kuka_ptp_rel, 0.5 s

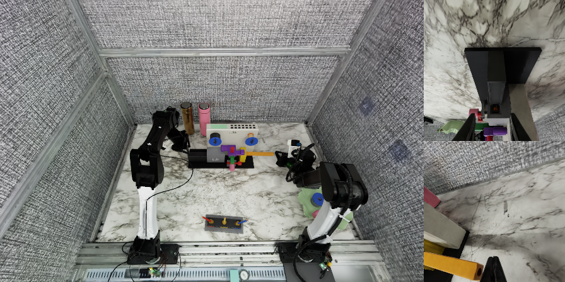R joints -8 108 38 46 -28 15, 451 -288 75, 86 35 -36, 19 -89 -41, 0. L joints -6 134 127 -81 25 -96, 453 187 118, 0 -42 -91, 100 -2 0, 37. Camera -118 64 887, 63 0 -78, -1 -100 -1

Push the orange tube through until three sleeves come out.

R: PTP_REL {A1 -0.05, A2 0.37, A3 -0.25, A4 0.94, A5 -0.09, A6 0.14}
L: PTP_REL {A1 0.01, A2 -0.04, A3 -0.04, A4 -0.08, A5 0.11, A6 -0.06}
L: GRIP(37.5)
